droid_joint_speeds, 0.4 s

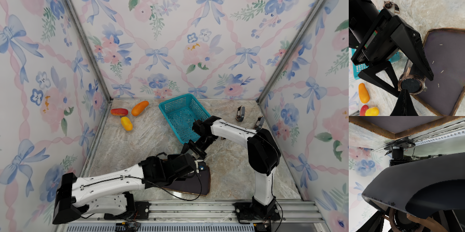R joints 38 116 88 -77 -72 72, 175 36 175, -65 70 -29, -72 -69 -3, 67. L joints -72 64 56 -45 -26 27, 161 51 203, 59 -38 -72, -80 -14 -58, 1. Camera -125 106 871, 63 -2 -77, 0 -100 2

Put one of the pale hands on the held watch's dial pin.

[0.00, 0.00, 0.00, 0.00, 0.00, 0.00, 0.33, 0.00, 0.00, 0.00, 0.01, 0.00, 0.00, 1.00]
